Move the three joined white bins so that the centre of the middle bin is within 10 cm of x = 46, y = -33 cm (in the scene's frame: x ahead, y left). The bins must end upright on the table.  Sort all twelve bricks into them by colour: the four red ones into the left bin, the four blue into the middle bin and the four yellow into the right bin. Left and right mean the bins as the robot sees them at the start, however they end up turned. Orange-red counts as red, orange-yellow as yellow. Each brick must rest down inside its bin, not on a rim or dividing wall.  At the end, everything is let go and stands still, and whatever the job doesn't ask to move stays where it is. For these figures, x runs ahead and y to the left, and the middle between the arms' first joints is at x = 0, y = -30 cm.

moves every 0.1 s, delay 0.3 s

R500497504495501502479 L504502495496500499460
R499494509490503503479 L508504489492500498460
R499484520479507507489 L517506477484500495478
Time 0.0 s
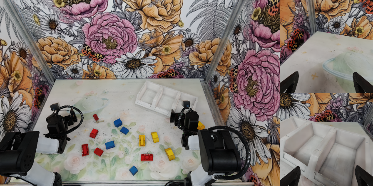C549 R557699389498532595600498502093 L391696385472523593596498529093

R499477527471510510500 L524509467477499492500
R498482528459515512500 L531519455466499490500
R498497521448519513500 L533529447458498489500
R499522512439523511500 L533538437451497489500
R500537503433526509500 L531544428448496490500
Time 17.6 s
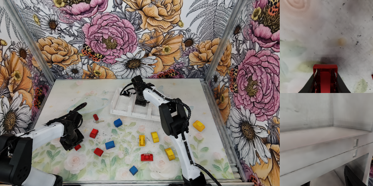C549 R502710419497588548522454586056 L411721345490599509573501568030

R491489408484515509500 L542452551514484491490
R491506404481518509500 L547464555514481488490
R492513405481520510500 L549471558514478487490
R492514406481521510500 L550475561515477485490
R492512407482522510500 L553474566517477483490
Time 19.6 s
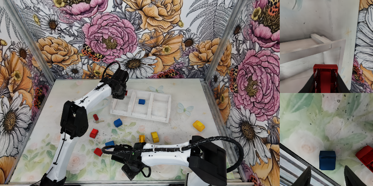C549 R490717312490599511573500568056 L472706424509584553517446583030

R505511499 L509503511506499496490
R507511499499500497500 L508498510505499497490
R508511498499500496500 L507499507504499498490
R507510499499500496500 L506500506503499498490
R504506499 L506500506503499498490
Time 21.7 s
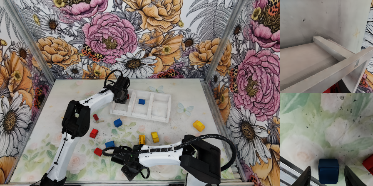C549 R490721312490599511573500568056 L475714426511581558514441580030

R501500500500500500460 L499500500500500500523
R501500501500500500460 L499500500500500500523
R502500501500500500464 L499489500500500500520
R501499500500500500471 L500478500
R501491500500500500471 L500455499500501501500
R501483500500500500471 L500433500
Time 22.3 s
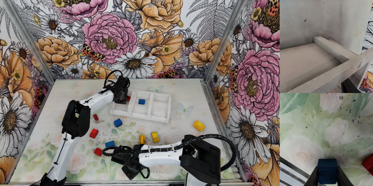C549 R490721313490599511574500568031 L474714426511581557514442580051

R502468509501498500490 L490432486499513509500
R499452519503495501490 L479445468495525518500
R498446541506490502490 L467469447490540528500
R502449556508485500490 L462478438489551532500
R508462567510480496490 L458486436489559532500
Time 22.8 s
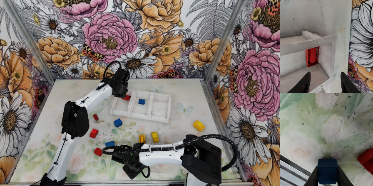C549 R492716315493599510574498568031 L474698424510582556524443579051

R510471571511477493490 L459490439489563530500
R508480572511474491490 L462496440489567527500
R506484574511473491490 L464500439489569524500
R505485575511472491490 L464503438489569520500
R503484577511472492490 L464504438489569516500
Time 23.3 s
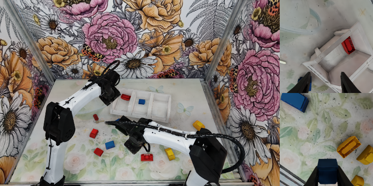C549 R494702342491597521563489577031 L457696400505594535584477549051

R502485578512473492490 L462509436491559511500
R501486579512473492490 L461516434494549506500
R500489579511476493490 L467526443497533502500
R499491581510479494490 L476532459502521498500
R499498580507484496490 L491532485505512496500
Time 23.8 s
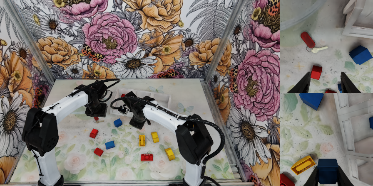C549 R498699374495595530539474588031 L438704373501599512598501481051

R500504577505488497490 L501531502506507495500
R500519559502491498490 L508520516508505494500
R499531541500493499490 L509518517507503495500
R496538518499494500490 L507512512504502496500
R491537509501495502490 L506505508502502497500
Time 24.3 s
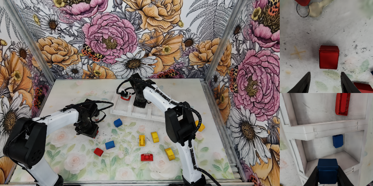C549 R501701407496592539525463589031 L430718360502599510594502466051

R487528504502496503490 L505500505502502497500
R486524504502497504490 L504498503501502497500
R486514505503497504490 L503499502500502497500
R486508503502497504490 L503499501500502497500
R487504501501497504490 L502499501
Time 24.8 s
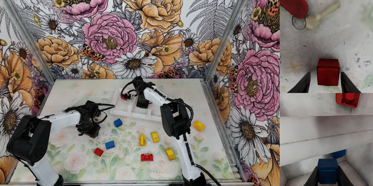C549 R504715411499593536522465591031 L431722363503599514594502465051

R488502501501497503490 L502499501
R488502500500497503490
R488503499500497503490
R490503499500497503490
R493502499
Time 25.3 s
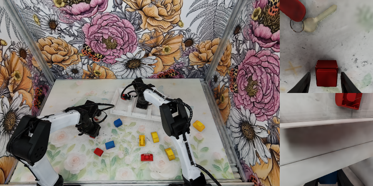C549 R504717412498592538522463590031 L432722363506599513593500464051

R497502499
hold
hold
hold
hold
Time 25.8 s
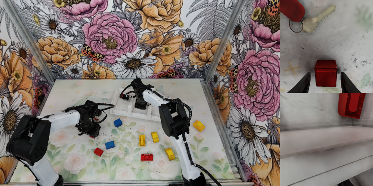C549 R501717412494592538521463591031 L432722363506599513593499463051

R501500500499501499529 L500499500500499501460
R501500500499501499529 L500499500500499501460
R501490500500501499524 L500499500500499500466
R500478501 L500499500500500500470
R500454502 L501489501500500501470
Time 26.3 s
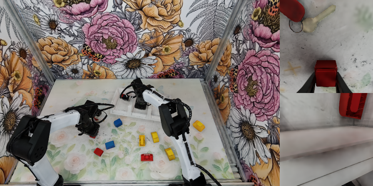C549 R501718411494592538521464591058 L432722363506599513593499463030

R500434503 L501480501500501501470
R509426497500502501500 L509462513504511502490
R519427490498504502500 L516448523508520502490
R545445475493510503500 L527443537513534505490
R565454465491516506500 L534447543515545509490
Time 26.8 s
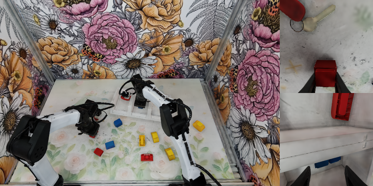C549 R500705414494592539521463591058 L432719364506599512593499463030

R582466461490521508500 L537458546515553514490
R586476461490524510500 L537472548515556518490
R580487462490523510500 L536482549515557522490
R575495462490523510500 L537483550516557524490
R572499461490522509500 L541483556517555525490
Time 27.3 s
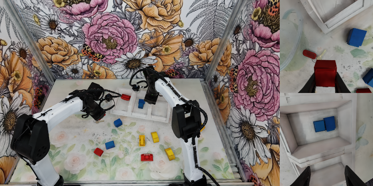C549 R524693402496596528539476589058 L446697384510595531563518424030

R572499461490522509500 L544483559518553525490
R572500461492520508500 L543495558513539520490
R571502461493518507500 L541507554508526515490
R569508460495512505500 L529532537502515510490
R567513463498506503500 L517552520499508507490
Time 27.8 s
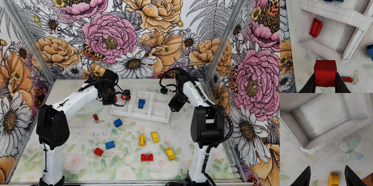C549 R557698388493599514567494574058 L464689408512588546500546411031

R555522469 L506563503497505506490
R543528479503497501500 L506560503500503503490
R523528492505495500500 L508549505502502500490
R508526503505494500500 L509538508504502499490
R500523507504496500500 L510522509504502498490
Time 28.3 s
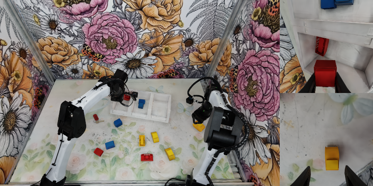C549 R585709372491599507579503562058 L469705416508590543486544411031

R498521506503498501500 L510512507504502499490
R498512504 L509508506503502499490
R497504502 L507508503
R498500502 L506509501
R497499499 L505510500
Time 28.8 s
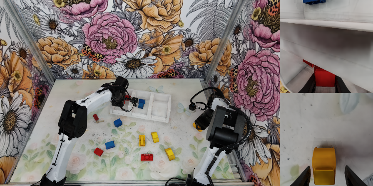C549 R587719373491599510576500565058 L470713418509589546486546413031

R496499497 L504510499
R496500497 L503509499
R496500497 L501505499
R498499498
R498499498
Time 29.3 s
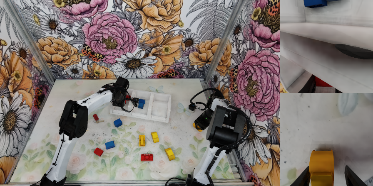C549 R587719374491599512576499565058 L471715418510588546484547413031

R499499499
hold
hold
hold
hold
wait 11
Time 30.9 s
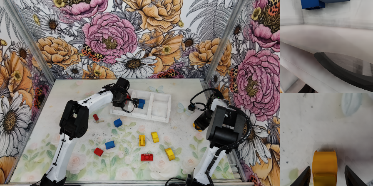C549 R587719373490599511576500565058 L471715418510588546484547413031

R500498500500500499460 L499500500499500500528
R499498500500500499460 L499500500499500500528
R499498499500500499462 L500491499500500500524
R500499499500500499470 L500481499
R501491498500500499470 L499460499
R501482498500500500470 L499438500
R499463501500499499490 L507427493500499498500
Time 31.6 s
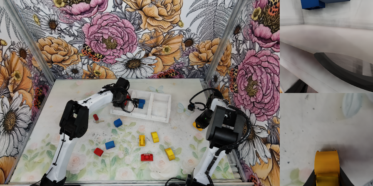C549 R586719374490599512575500566031 L471715418510588546484547413056

R497446506501498499490 L511430480498498497500
R480439520505490497490 L517453451490497497500
R463442527506483497490 L525471428485496497500
R445457533506476496490 L532479414482495495500
R440469538506474495490 L535480411483493492500
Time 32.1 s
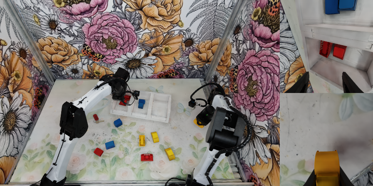C549 R585705376491599514574497568031 L473696415509590543485544412056

R440480542506473493490 L535483414484491491500
R442489546506473491490 L534488417484489491500
R443500549506475490490 L535492419484489491500
R443504550505477490490 L535495418483489491500
R448515548504485492490 L535497418484489491500
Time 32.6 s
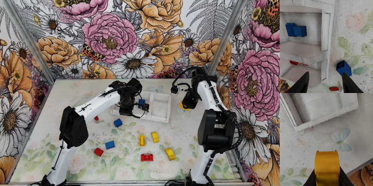C549 R557688393489597523543483589031 L486697380508598520487521403056

R453524546502492494490 L536497419486489491500
R472545532500499495490 L537502422490490491500
R487560522499502496490 L539507425494492491500
R501565513499504497490 L536516441498493491500
R505564513501504498490 L533521456500493490500
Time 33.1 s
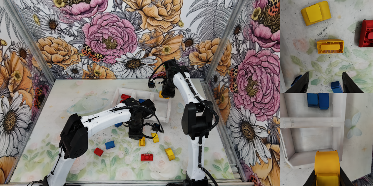C549 R533691410489596527518475595031 L498705346507600500494500400056

R506554516503504499490 L526520480502493490500
R507544517504504499490 L521518498502493489500
R506529517504504499490 L519512508502494490500
R506519515504503499490 L516511508502496492500
R506514512502503499490 L514506507501497493500
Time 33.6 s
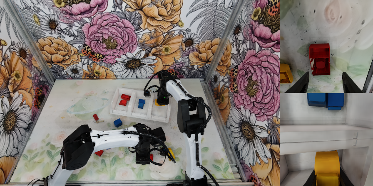C549 R531711409490597523517479596031 L504718326507600498497498400056

R507515508501503498490 L510503506500497495500
R507515506500503498490 L507500505500498496500
R507515506500503498490 L507498504500498497500
R507514504499503498490 L506498503499498497500
R506511502499503499490 L505498503499498497500
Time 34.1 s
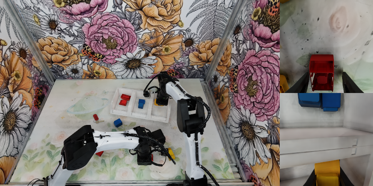C549 R531712412490596527517475595031 L506722327512599499498500400056

R503505501 L505498503499498497500
L504498502
R499498501 L503498500
L502499500
R499498500
